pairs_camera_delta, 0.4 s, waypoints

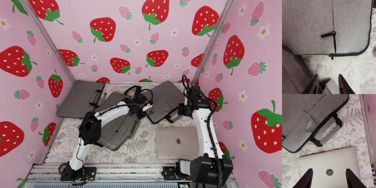R 273 112 758, 10 27 96, 98 14 -14, 59. L 18 155 919, 36 40 84, 53 65 -54, 35. Camera 879, -2 -63 -78

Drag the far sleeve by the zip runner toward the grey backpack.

R: position x=+0 y=+0 z=+0 rotation rx=+0.0 ry=+0.0 rz=-0.1 grip=+1 | L: position x=+10 y=+13 z=+13 rotation rx=-0.4 ry=+0.4 rz=+0.3 grip=+1
